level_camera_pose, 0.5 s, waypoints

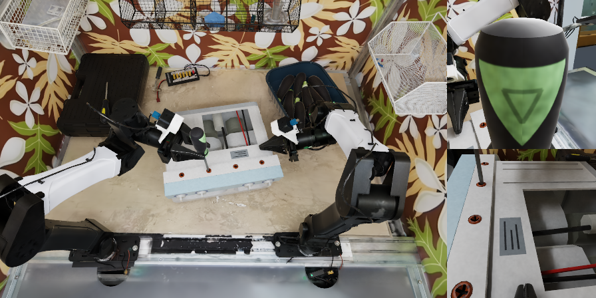R 126 653 361, -93 37 -4, -5 -2 100, 0. L -43 541 289, 94 -1 -33, -33 2 -94, 29. Camera 834, 1 88 48, 100 -1 0
R532663340407537496495498600000 L489635322594499467467502406029

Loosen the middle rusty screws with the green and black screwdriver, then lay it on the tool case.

R533668339410543493493500600000 L490638322589500455455498411000
